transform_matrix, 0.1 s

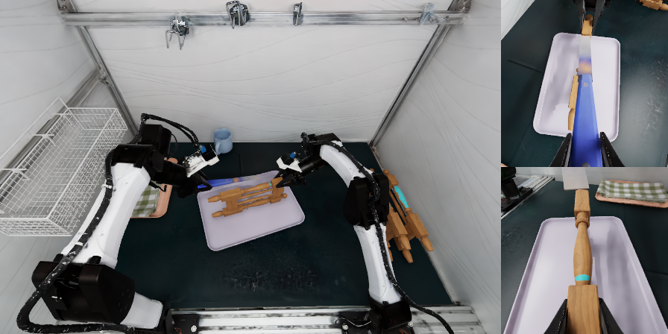R 427 -52 127, -25 85 -46, 96 28 0, 26. L 330 183 258, 27 -61 -75, -91 -42 1, 26. Camera -58 59 795, 64 -1 -77, -2 -100 0
right matrix: -0.129 0.960 -0.248 0.427 0.443 0.279 0.852 -0.052 0.887 0.000 -0.461 0.127; gripper: 0.026
left matrix: 0.320 -0.909 0.266 0.330 -0.676 -0.416 -0.608 0.183 0.664 0.014 -0.748 0.258; gripper: 0.026

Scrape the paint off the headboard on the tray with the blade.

right gripper: 0.019
left matrix: 0.318 -0.911 0.262 0.331 -0.682 -0.412 -0.604 0.185 0.658 0.013 -0.753 0.256; gripper: 0.020
